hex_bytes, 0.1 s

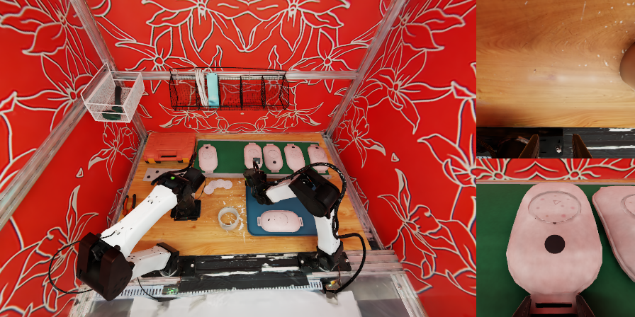R 100 812 573, -1 44 90, 100 0 1, 37. L -171 735 293, 1 100 0, 100 -1 3, 30. Camera 856, 2 78 63, 100 -2 0

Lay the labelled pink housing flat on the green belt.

8187FD7F67FA81C810BBA800800800800800800AC8
